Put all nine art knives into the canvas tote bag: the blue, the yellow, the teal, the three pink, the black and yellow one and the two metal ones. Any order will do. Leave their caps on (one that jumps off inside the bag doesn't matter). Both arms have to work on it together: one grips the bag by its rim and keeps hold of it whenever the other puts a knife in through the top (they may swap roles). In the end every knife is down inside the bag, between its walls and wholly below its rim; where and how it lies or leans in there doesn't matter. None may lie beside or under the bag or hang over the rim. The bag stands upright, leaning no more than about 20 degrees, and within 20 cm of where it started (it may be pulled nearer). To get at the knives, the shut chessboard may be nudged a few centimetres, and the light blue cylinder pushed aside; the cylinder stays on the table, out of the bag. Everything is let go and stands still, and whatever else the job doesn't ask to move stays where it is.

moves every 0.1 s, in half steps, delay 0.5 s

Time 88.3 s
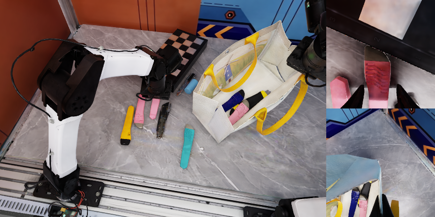C556 R594601348540578548572505431004 L494667375503596529599501488049

L500500500500500500460
L498500498500500502469
L498500498500500502471
L498500498500500502471
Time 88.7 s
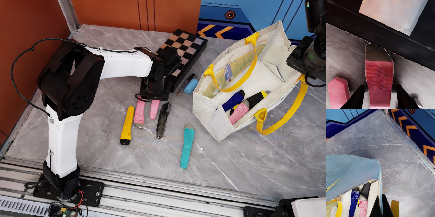C556 R594601348540578548572505431004 L493668374503596528599500488049

L498500498500500502471
L498474498
L498448498
L502404498
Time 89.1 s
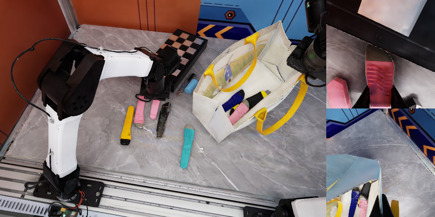C556 R594601348540578548572505431004 L494668374504596528599500488030

L508358499506502497490
L523326492515508490490
L518358487513508490490
L520362474514514488490
L529366465514518488490
L538350457518524485490
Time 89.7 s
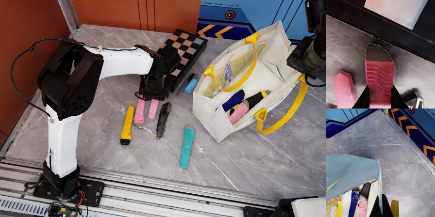C556 R594601348540578548572505431004 L492666373501597525599502488030

L549326455523526478490
L537360468519520481490
L537366466517520481490
L540370459515522481490
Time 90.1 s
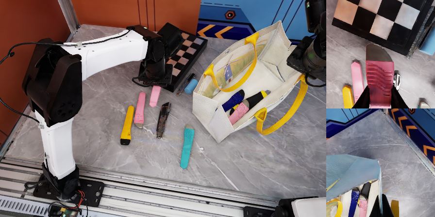C556 R594601348540578548572505431004 L495646373506595531599499485030

L551352453519526479490
L560340448520528474490
L556342446522528474490
L556354446520528474490
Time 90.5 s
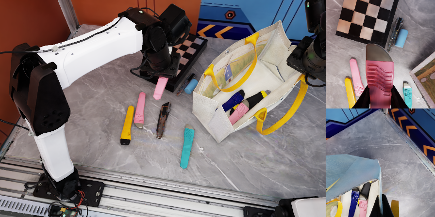C556 R594601348540578548572505431004 L501627368516591537596494473030

L560370448520528476490
L575384447520528474490
L589404451520528474490
L595432458517526477490
